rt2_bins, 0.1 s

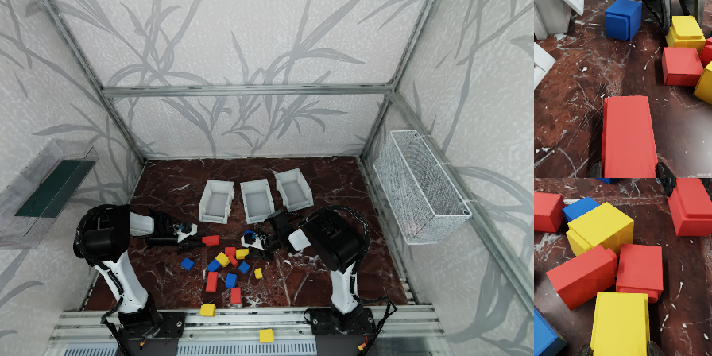R 230 7 17, -11 86 -49, 99 12 -1, 31. L 282 188 19, 9 -91 -40, -99 -10 0, 31. Camera -109 -68 886, 63 0 -78, -2 -100 -1

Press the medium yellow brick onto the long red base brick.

0 127 127 131 128 128 128 254 128 128 128 128 128 128 255
